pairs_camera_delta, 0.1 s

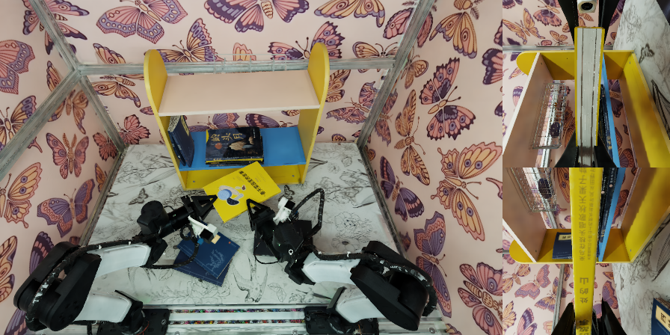R -4 116 792, -53 -65 55, 2 64 77, 26. L -119 101 802, 83 -43 35, 0 63 78, 12. Camera 882, -1 -64 -77

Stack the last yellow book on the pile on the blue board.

R: position x=+2 y=-2 z=+2 rotation rx=-0.1 ry=+0.0 rz=-0.1 grip=-1 | L: position x=+0 y=+0 z=+0 grip=-12
